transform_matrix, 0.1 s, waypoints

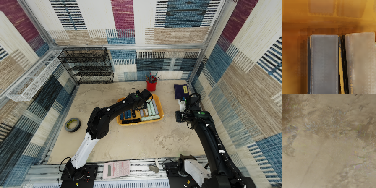R 274 -319 153, 48 0 -88, 0 -100 0, 32. L 421 -66 50, 43 -7 -90, 12 -98 13, 31. Camera -50 -65 794, 63 0 -78, -2 -100 -1
right matrix: 0.876 0.002 0.483 0.274 0.000 -1.000 0.003 -0.319 0.483 -0.002 -0.876 0.153; gripper: 0.032
left matrix: 0.896 0.124 0.427 0.421 0.167 -0.984 -0.066 -0.066 0.412 0.131 -0.902 0.050; gripper: 0.031

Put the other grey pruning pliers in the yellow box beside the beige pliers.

right matrix: 0.876 -0.004 0.482 0.274 0.000 -1.000 -0.007 -0.318 0.482 0.006 -0.876 0.153; gripper: 0.031
left matrix: 0.901 0.122 0.416 0.406 0.163 -0.985 -0.064 -0.046 0.401 0.125 -0.907 0.102
